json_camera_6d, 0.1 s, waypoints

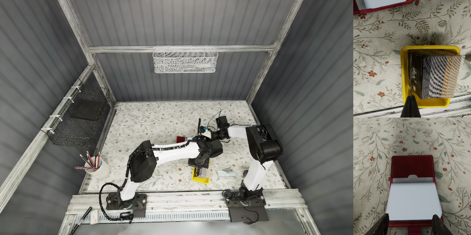R 149 151 933, -80 33 50, 10 -75 65, 52. L 115 260 794, 4 55 84, 97 17 -16, 0. Camera 876, -1 -64 -77
{"right": {"position": [0.149, 0.151, 0.933], "rotation": [-0.591, -0.570, -0.571, 0.101, -0.754, 0.649], "gripper": 0.052}, "left": {"position": [0.115, 0.260, 0.794], "rotation": [0.228, -0.819, 0.527, 0.973, 0.170, -0.158], "gripper": 0.000}}

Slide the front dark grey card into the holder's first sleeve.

{"right": {"position": [0.149, 0.151, 0.933], "rotation": [-0.593, -0.562, -0.577, 0.093, -0.759, 0.644], "gripper": 0.052}, "left": {"position": [0.109, 0.248, 0.774], "rotation": [0.227, -0.818, 0.529, 0.973, 0.170, -0.154], "gripper": 0.000}}
